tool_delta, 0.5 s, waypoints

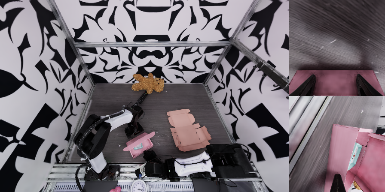R 10 766 150, -50 62 60, -42 -78 45, 0. L -57 771 256, 13 97 -22, 87 0 50, 69. Camera 802, 0 78 62, 100 0 0

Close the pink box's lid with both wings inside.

R499520525495493506500 L525510493503499514501
